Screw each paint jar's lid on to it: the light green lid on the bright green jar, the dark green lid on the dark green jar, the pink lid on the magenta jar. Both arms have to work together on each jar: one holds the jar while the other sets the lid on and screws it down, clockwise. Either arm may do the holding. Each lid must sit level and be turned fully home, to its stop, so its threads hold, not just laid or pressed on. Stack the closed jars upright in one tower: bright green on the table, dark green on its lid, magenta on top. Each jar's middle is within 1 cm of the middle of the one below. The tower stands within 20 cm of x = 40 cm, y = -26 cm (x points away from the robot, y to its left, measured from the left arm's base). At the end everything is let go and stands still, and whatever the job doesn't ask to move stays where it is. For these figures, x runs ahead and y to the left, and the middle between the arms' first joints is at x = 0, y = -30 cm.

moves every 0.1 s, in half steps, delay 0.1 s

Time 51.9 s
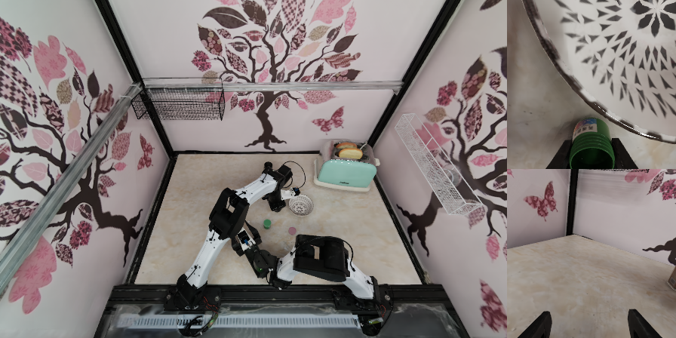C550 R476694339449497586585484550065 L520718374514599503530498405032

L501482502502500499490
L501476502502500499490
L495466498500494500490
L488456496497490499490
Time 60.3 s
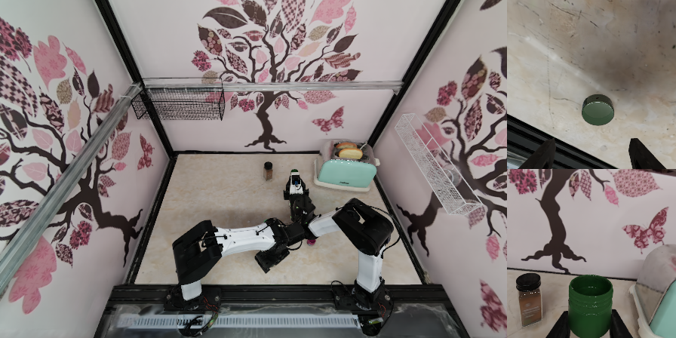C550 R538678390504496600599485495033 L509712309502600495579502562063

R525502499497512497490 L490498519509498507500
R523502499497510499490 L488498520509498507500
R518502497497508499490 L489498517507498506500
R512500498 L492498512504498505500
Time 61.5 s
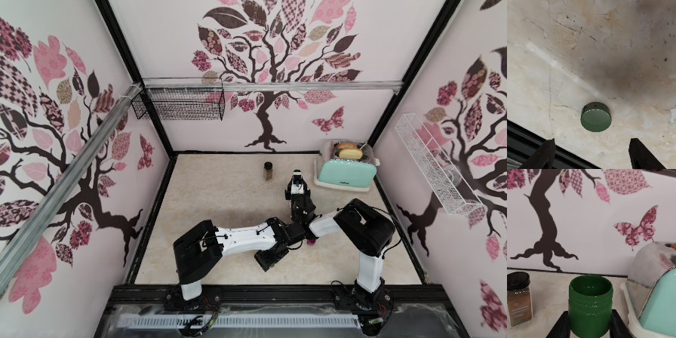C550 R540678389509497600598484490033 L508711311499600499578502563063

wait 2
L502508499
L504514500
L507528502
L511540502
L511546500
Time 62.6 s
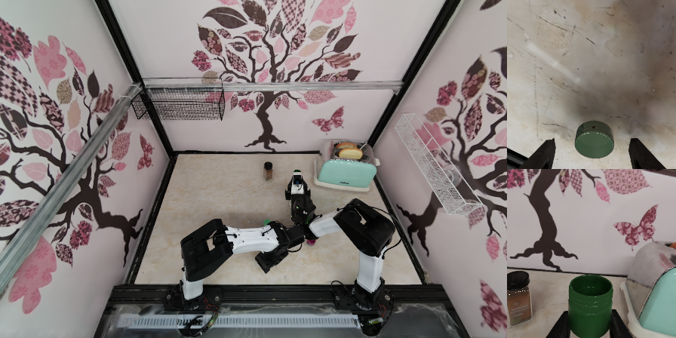C550 R540679389510497600598484490033 L509719312497600498578503563063

L504514499
L501510497
L501510497
L499510496
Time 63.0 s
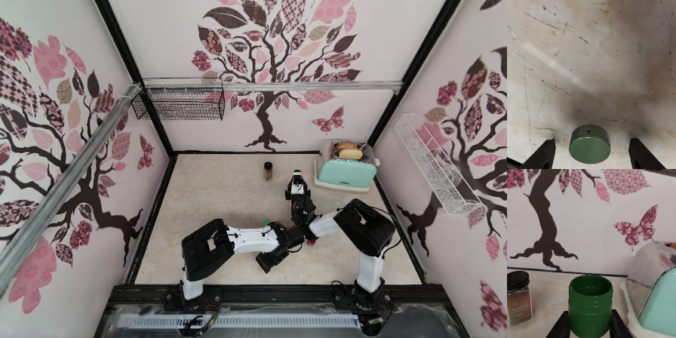C550 R540679389510497600598484490033 L509720312499600499578502563063

L499508496
L499508496
L499504498
hold
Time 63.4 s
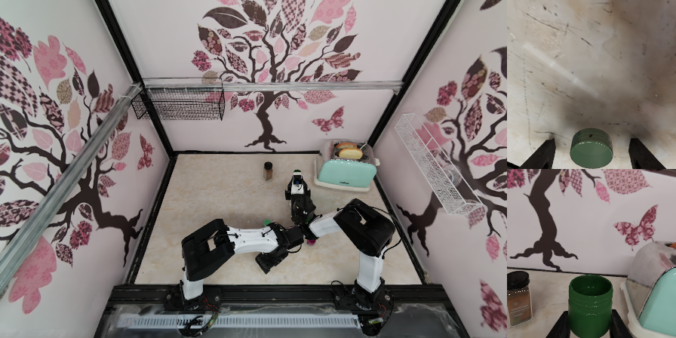C550 R540679389510497600598484490033 L509721312499600499578502563063

hold
hold
hold
L499500498500500500460
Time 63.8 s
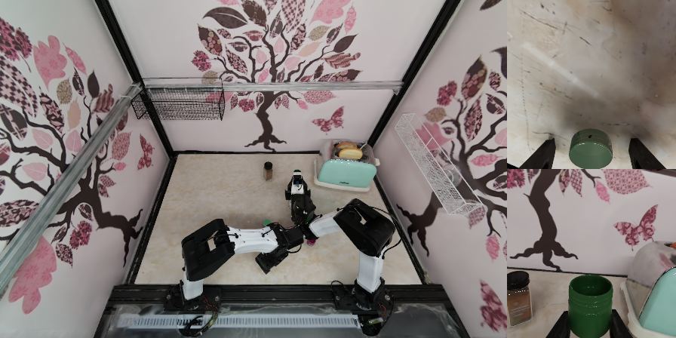C550 R540679389510497600598484490033 L509721312499600499578501563063

L499500498500500500460
L500498500500500500474
L500498500500500500485
L500492500500500500485
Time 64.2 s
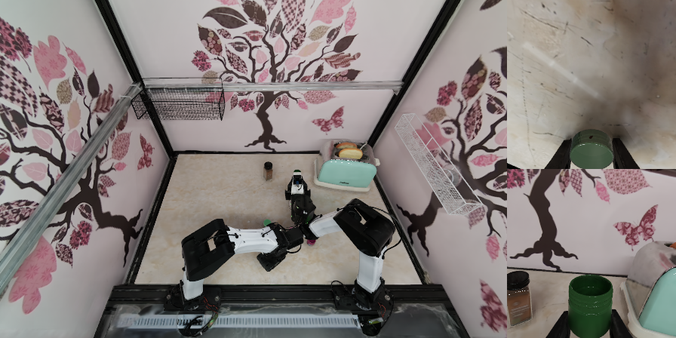C550 R541679389510497600598484490033 L509721312499600499578502563034

L500484500500500500485
L492466501500496500490
L484446502499492498490
R493502498 L459416505496480495490
R488502496500496500490 L440390511495468491490
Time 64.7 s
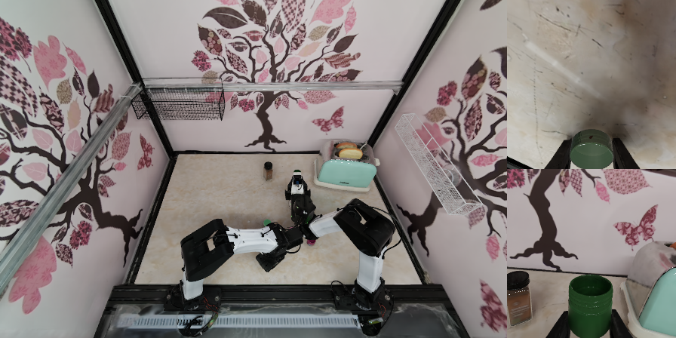C550 R541679389510497600598484490033 L507720311498600497577503564034

R461506489500490500490 L411380524494454490490
R441510482500486500490 L385386525488448492490
R405518470500480500490 L373406532485446495490
R380526463500474500490 L372420535481448496490
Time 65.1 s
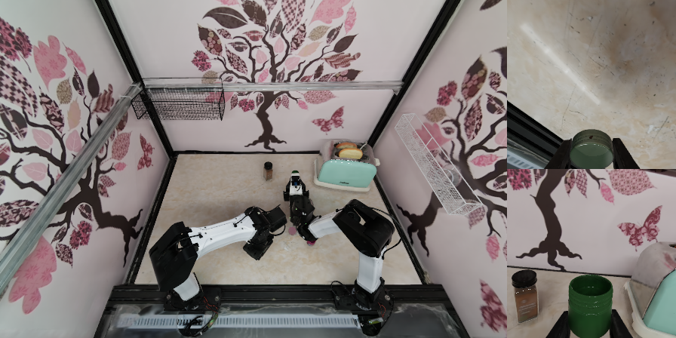C550 R536679387506497600599484494033 L496702318507600497559498581034

R367536455500472500490 L387432540481454496490
R366540449500472500490 L402432547483460496490
R370546435500474500490 L427428556488466492490
R372552423501476502490 L444430560490470491490
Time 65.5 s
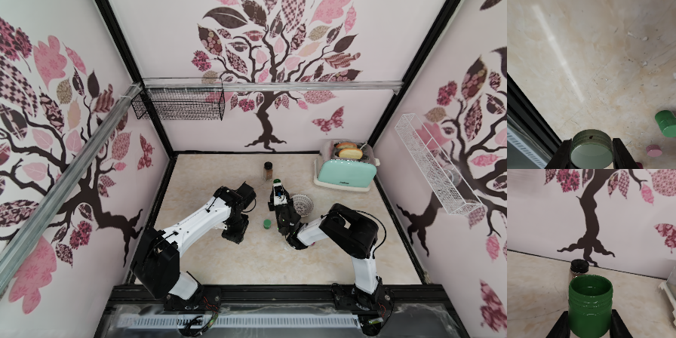C550 R516684379489498599598483511033 L477693328511599492530504595034

R373558412501476502504 L459442559488472492490
R377562404501478502500 L469450559486474492490
R378546406503474501506 L477458556486476492490
R377530410503470503500 L482462554489476494490
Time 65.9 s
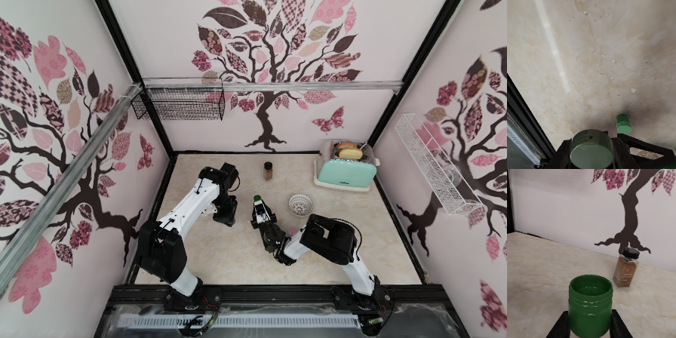C550 R495693363473498596595483526033 L470684341517598491512507599034

R386504428501468504500 L487476537492480495490
R395490440501466502500 L492488523492484495490
R418490459500470500500 L496496506492490497490
R433494470499474496500 L501500502495492498490
